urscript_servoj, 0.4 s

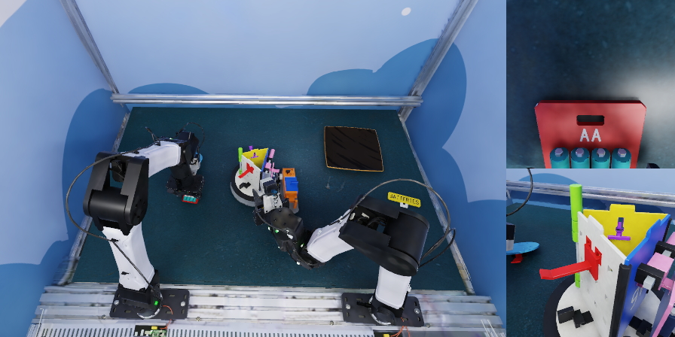R joints 62 107 32 63 36 7, 297 17 118, 90 40 -17, 40 -92 -1, 30. L joints -10 111 70 -49 -1 -1, 334 252 20, 0 1 -100, -15 -99 -1, 59. Camera -123 27 847, 57 2 -82, 2 -100 0
servoj([1.0857, 1.8720, 0.5612, 1.1072, 0.6216, 0.1289]) # right
rq_move(174) # right
servoj([-0.1695, 1.9382, 1.2246, -0.8591, -0.0122, -0.0113]) # left
rq_move(93) # left

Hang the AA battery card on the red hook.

rq_move(173) # right
servoj([-0.1684, 1.9406, 1.2144, -0.8429, -0.0101, -0.0061]) # left
rq_move(90) # left
